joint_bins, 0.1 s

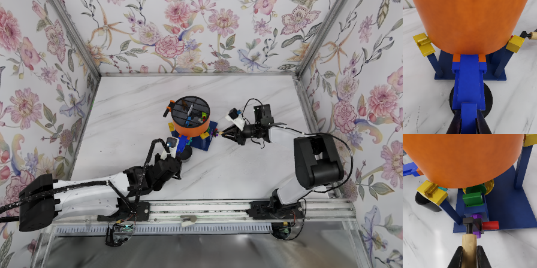R joints 10 91 43 -7 -54 -32, 303 -108 101, 18 86 -48, 91 -34 -25, 14. L joints -68 57 24 -6 -39 -28, 201 95 124, 81 -30 -50, -35 -94 0, 14. Camera -159 4 903, 50 -1 -87, -1 -100 0

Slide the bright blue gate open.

128 128 128 128 128 128 0 126 127 128 126 126 126 30
